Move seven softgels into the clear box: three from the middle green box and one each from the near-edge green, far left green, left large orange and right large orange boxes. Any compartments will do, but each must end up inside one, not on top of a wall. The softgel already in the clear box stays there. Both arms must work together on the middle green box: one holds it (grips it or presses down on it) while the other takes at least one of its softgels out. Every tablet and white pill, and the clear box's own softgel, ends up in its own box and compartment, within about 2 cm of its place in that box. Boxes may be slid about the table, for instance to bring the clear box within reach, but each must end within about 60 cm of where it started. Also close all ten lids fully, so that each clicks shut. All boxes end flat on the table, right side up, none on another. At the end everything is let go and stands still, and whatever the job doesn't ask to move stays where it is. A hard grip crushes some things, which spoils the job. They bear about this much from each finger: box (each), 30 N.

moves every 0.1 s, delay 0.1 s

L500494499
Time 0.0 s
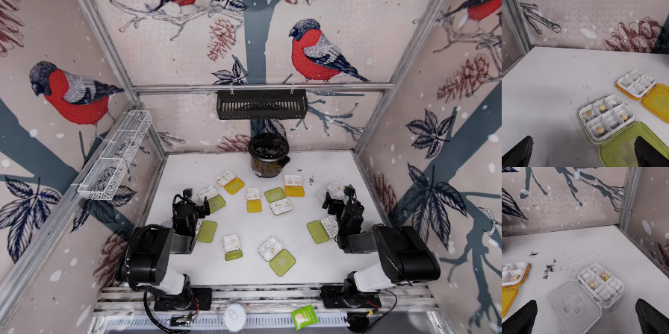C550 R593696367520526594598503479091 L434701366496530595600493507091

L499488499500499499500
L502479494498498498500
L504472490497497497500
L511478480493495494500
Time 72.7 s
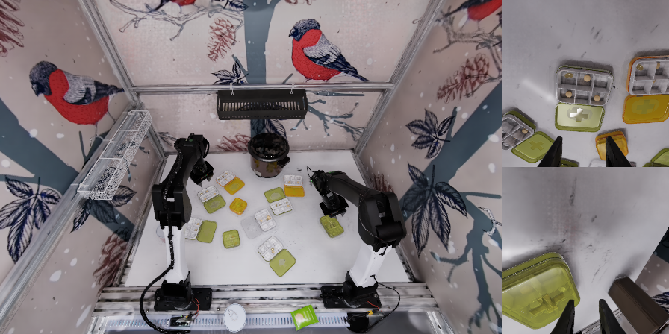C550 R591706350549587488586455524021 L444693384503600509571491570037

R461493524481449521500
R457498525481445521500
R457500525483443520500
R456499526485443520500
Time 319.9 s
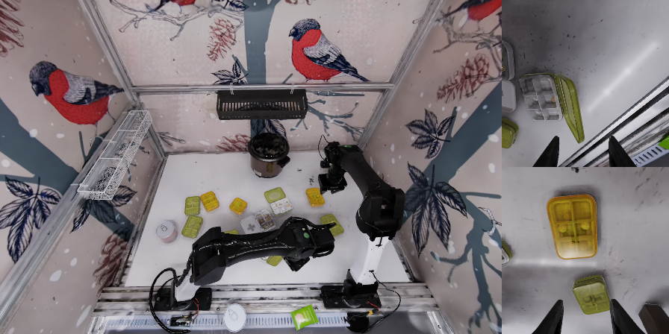C550 R580691369503600495600497505042 L530696303499599515564512424042

L495507507508499508500
L497507508507499506500
L499508508507499505500
L500508508507500504500
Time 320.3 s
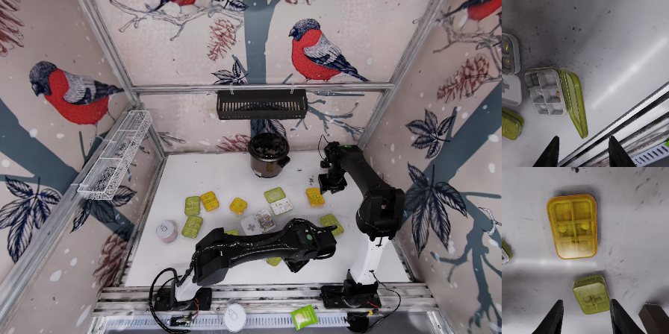C550 R580691369503600495600497505042 L529696303495599516565515425042

L500508507507500504500
L500507506505500503500
L500504505504500502500
L501501504
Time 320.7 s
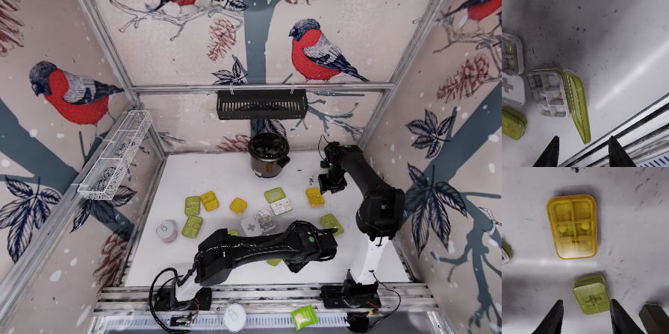C550 R580691369503600495600497505042 L529698304492598520564521426042

L501499503
hold
hold
hold
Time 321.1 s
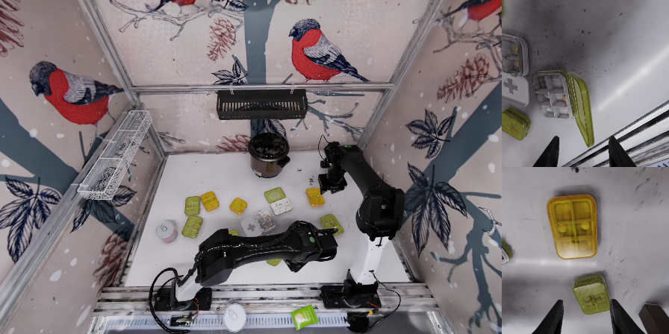C550 R580691369503600495600497505042 L529698305492597522564522426042

hold
L500504498499496499500
L498507497499492498500
L496514499498491500500
L494520500497492503500
L491527502497494506500
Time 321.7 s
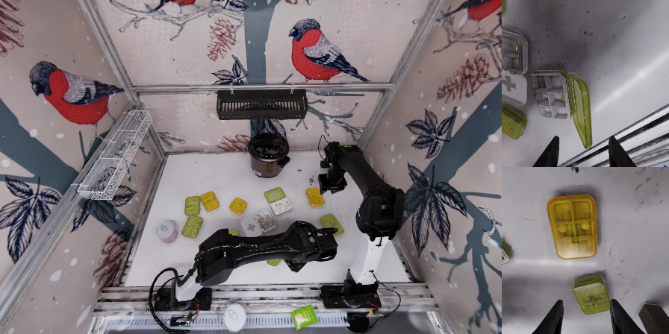C550 R580691369503600495600497505042 L529699305491597522568522430042

L490531502496496508500
L489528503496496508500
L490523504496496506500
L488514506497496504500
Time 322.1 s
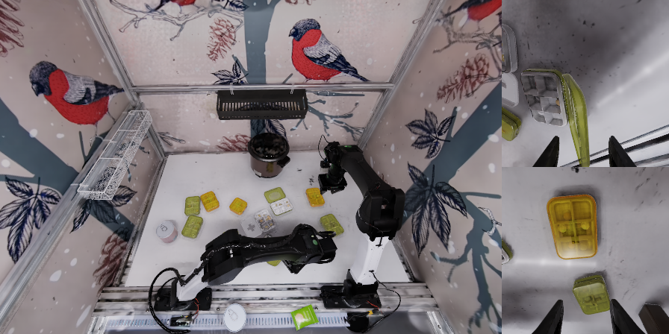C550 R580691369503600495600497505042 L528707305483597520568526432042

L487506507497495502500
L485500507497495501500
L485495508498495500500
L483491508498495498500
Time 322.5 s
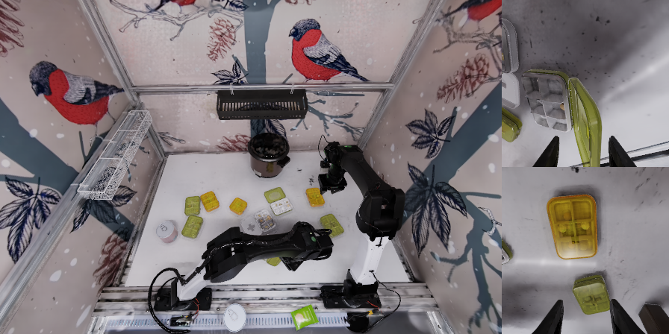C550 R580691369503600495600497505042 L525708308481596519570527434042

L483485508499494497500
L482480510499494496500
L483478512499493495500
L480482513499493496500
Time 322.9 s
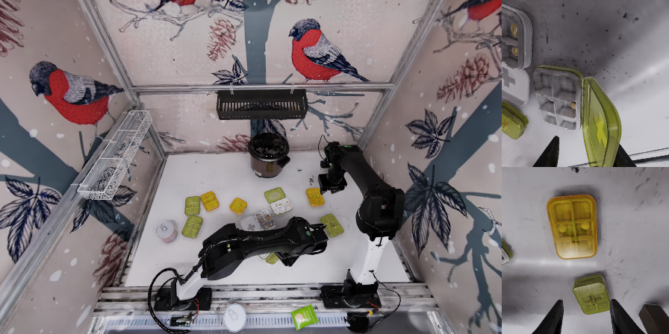C550 R580691369503600495600497505042 L522706312481596519573526438042

L478485512499493497500
L480489509498494498500
L484491507498495498500
L489493503498497498500
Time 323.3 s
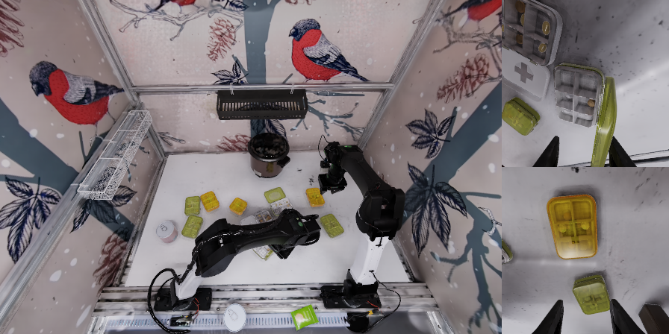C550 R580691369503600495600497505042 L517703316481597518577526442042

L491494500498498498500
L493493498
L494492498
L495492498499499498500
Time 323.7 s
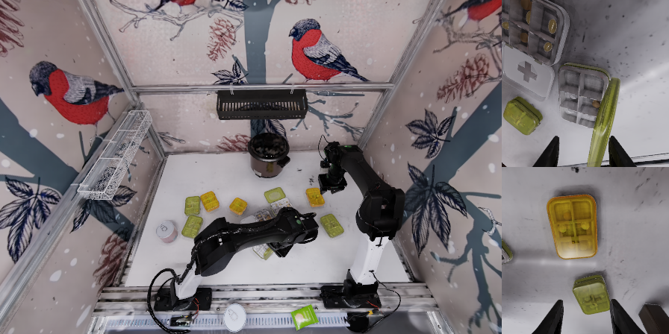C550 R580691369503600495600497505042 L516704316480596517578526443042

L495492498
L496493499
L497496499
L497500499
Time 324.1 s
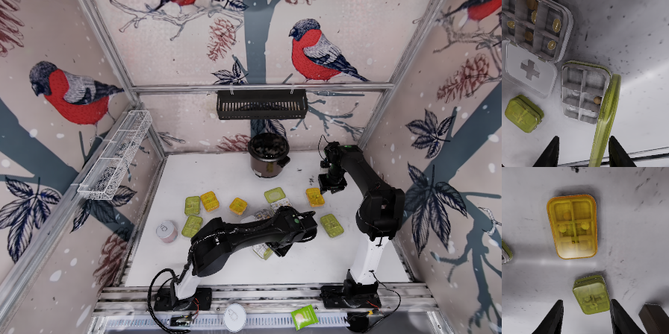C550 R580691369503600495600497505042 L516701316482597517579524443042

L498502498
L499501499
L500500499
L500500500
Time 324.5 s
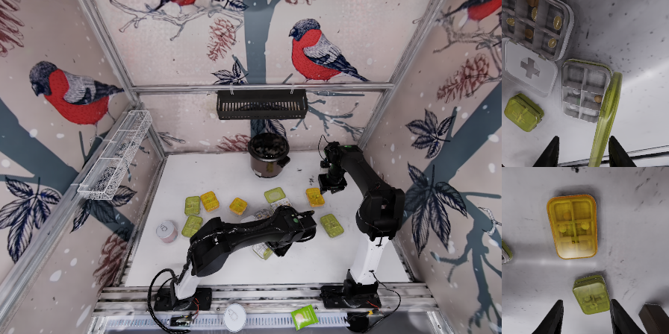C550 R580691369503600495600497505042 L515702316482597516579524443042

L497501502499499501500
L494501505
L488504512499496502500
L481506517499494503500
L478509519498493504500
L479512518498493504500
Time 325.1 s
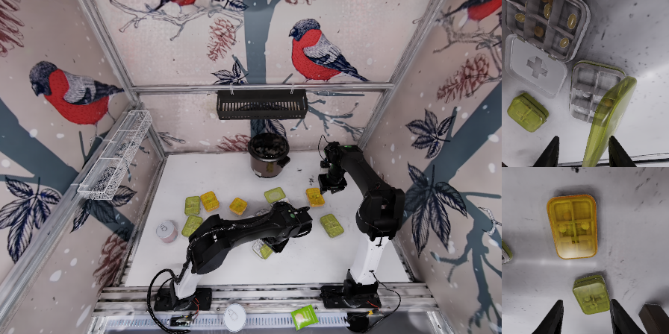C550 R580691369503600495600497505042 L510703320479597513582525449042

L483515516498494505500
L486520513497495506500
L490524510496497507500
L492530507495498508500
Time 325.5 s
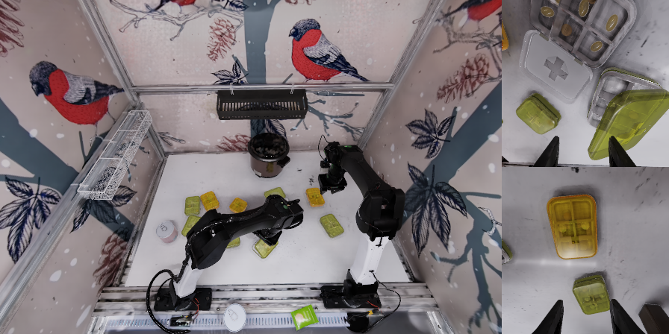C550 R580691369503600495600497505042 L505705325475596510585527455042

L495529504495500507500
L498526503496500506500
L500522502497501505500
L501521502497501505500
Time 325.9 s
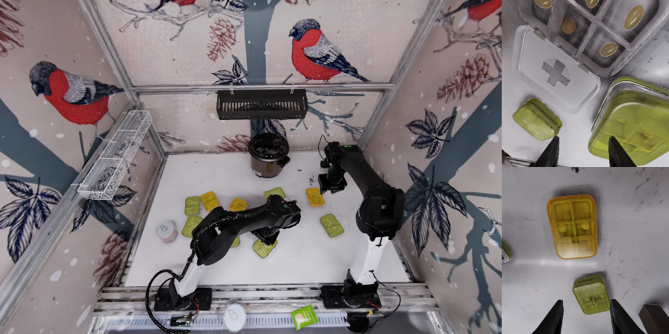C550 R580691369503600495600497505042 L504711326469595506584530455042

L502516502498501503500
L503510503
L503510503
L503511503
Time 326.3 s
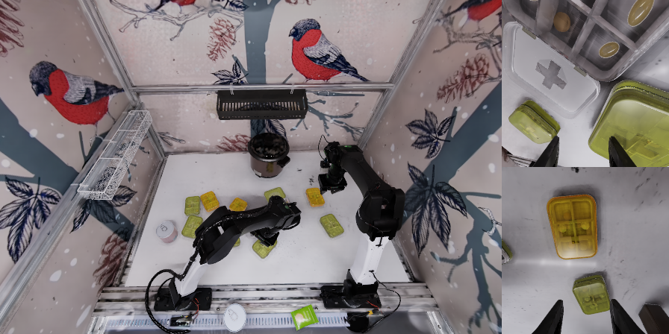C550 R580691369503600495600497505042 L503712326468594505584531455042

L503510503
L503510503
L503510503
L502510502
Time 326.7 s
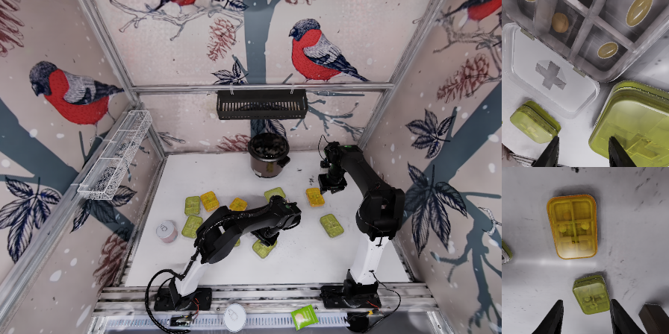C550 R580691369503600495600497505042 L503712326466594505583532453042

L502510502
L502510502
L502510502
L502510502
L502510502
L502510502
L502510502
L503503501
L504497501
L505480499502501497500
L507464498503502496500
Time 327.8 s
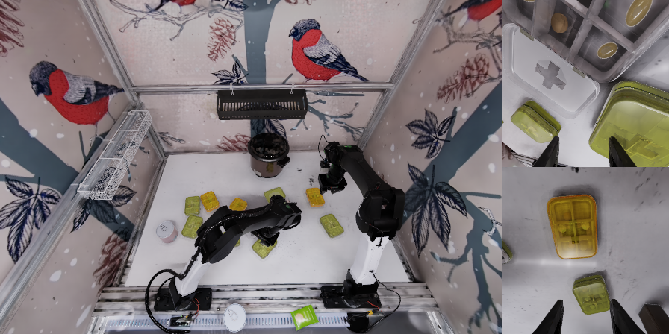C550 R580691369503600495600497505042 L504712326466594505583532453042

L506456499501507492464
L504449499500511490464
L504456502498520485482
L508464506497527480500
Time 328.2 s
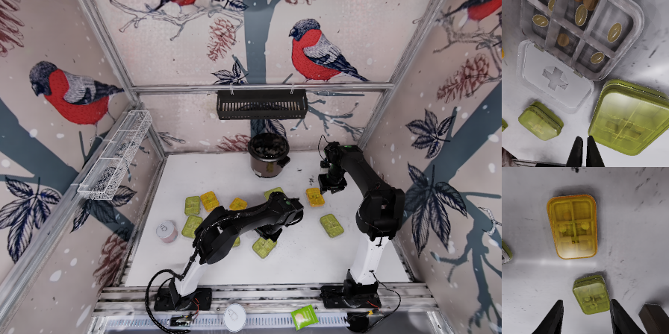C550 R580691369503600495600497505042 L507704328475597508581525447003

L512475515499532475500
L516484521500536471500
L523487525505538468500
L530485527509539465500
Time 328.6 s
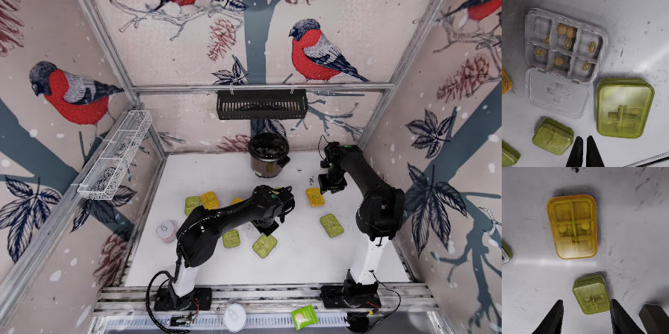C550 R580691369503600495600497505042 L507702334499600507566506425003

L534482528514539464500
L537479529517538462500
L537477531521537462500
L538474532524536462500
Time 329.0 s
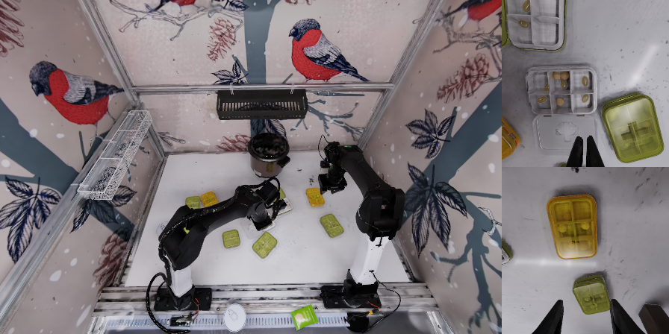C550 R580691369503600495600497505042 L511705342530595509540496408003

L539471533528534462500
L539468533531533462500
L537466533533529464500
L535464533534526465500
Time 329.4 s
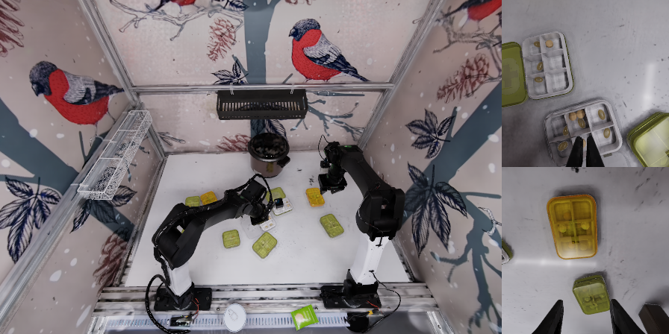C550 R580691369503600495600497505042 L516707351559579514514507401003

L531472530531521470500
L525483525527516476500
L520497517521511482500
L516504512517508485500
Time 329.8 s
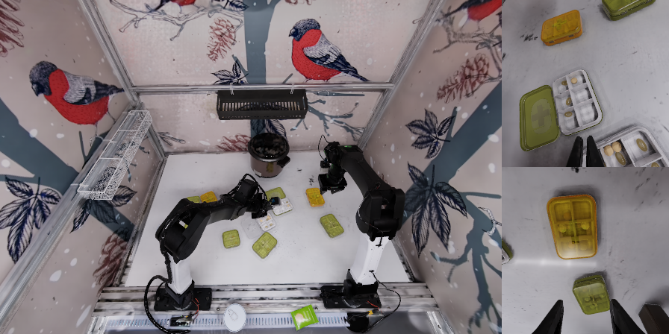C550 R580691369503600495600497505042 L521709360576562520504526404003

L513501508513506488500
L510497506511504490500
L509486504509503492500
L508481502508503492500
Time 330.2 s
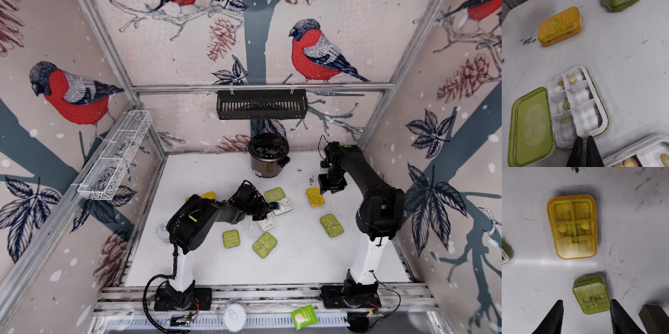C550 R580691369503600495600497505042 L522715362579557522504532405003

L507481501506503494500
L506484499505503495500
L505486498504503495500
L505486498504503495500
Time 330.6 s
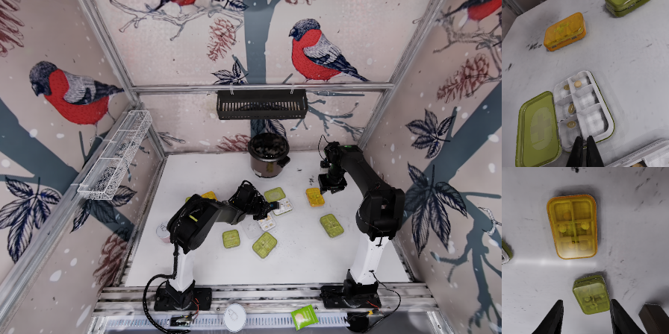C550 R580691369503600495600497505042 L523714363580555523504534406003

L504487498503503496500
L503489498502502497500
L502491499
L501492500
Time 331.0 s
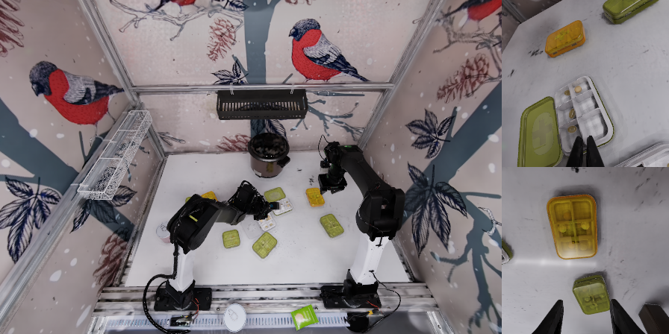C550 R580691369503600495600497505042 L524713362582552522503535406003

L501493500
L500493500
L500495501
L500498500
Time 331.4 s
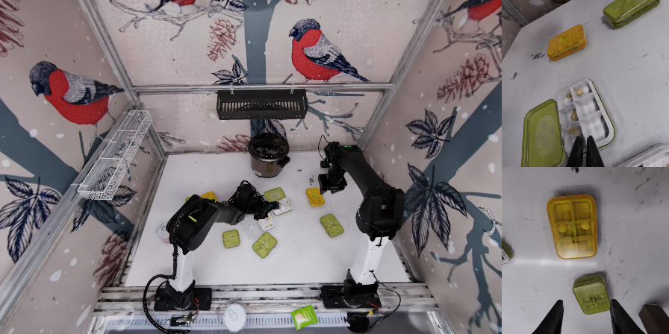C550 R580691369503600495600497505042 L524710362583551523503537407003

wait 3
L500503501
L500505501499498501500
L500508501498497502500
L501511501498496502500
L500514502497495502500
L500517502497494502500
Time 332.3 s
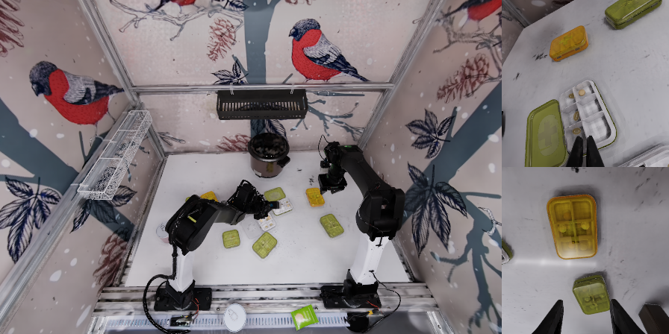C550 R580691369503600495600497505042 L524710363583551524504537407003

L501520500496494503500
L502523499496495503500
L502525498495496503500
L501527498495497504500
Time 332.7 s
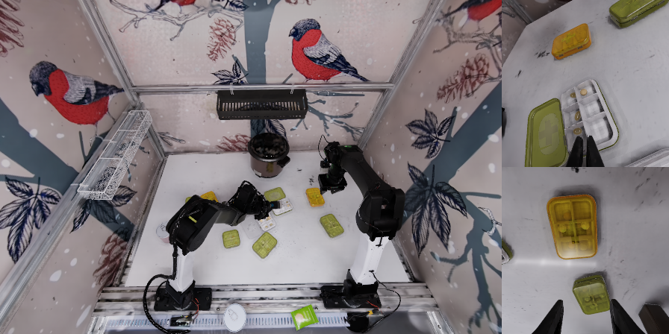C550 R580691369503600495600497505042 L524712363582551526507536407003

L500528498495497504500
L500527499495497504500
L500526499495498503500
L500524499495498503500
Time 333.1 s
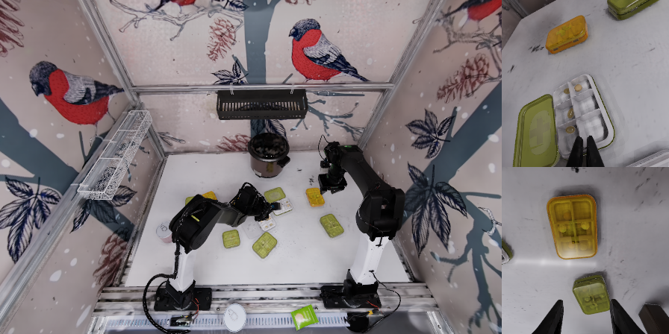C550 R580691369503600495600497505042 L524715362581554525507534406003

L501519500496498502500
L501517500496498502500
L501517500496498503500
L501517499496498503500
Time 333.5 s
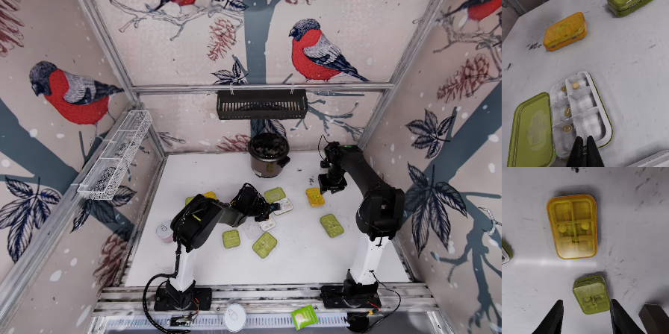C550 R580691369503600495600497505042 L524716362581553525507534406003

L501517499496498503500
L500517499496498503500
L498517498496498503500
L496516496496498504500
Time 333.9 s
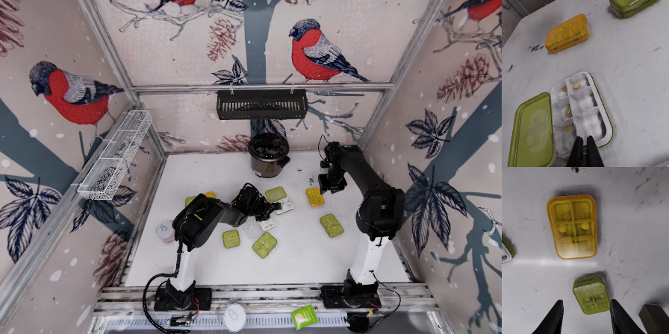C550 R580691369503600495600497505042 L526716363582552526508535407003

L495516495496499504500
L495516494495499504500
L495514495496500504500
L495514495496500504500
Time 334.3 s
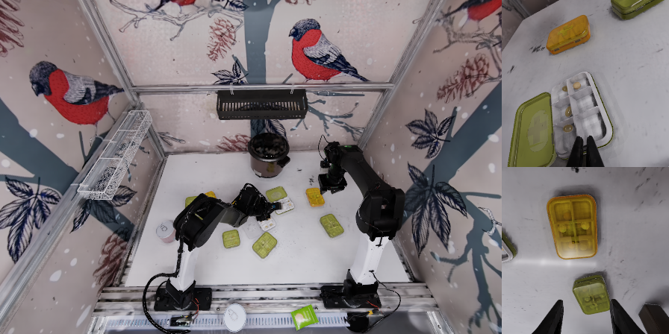C550 R580691369503600495600497505042 L526716364582551527508535407003

L495514495496500504500
L494514494496500504500
L495514494496500504500
L495513494496500504500
L494514494496500504500
L494513494496500504500
L494513494496500504500
L495513494496500504500
R496501501501509500511 L495513494496500504500
R491503501501517501511 L494514494496500504500
R477507503501531501506 L494514494496500504500
R464511505501541501500 L494513494496500504500
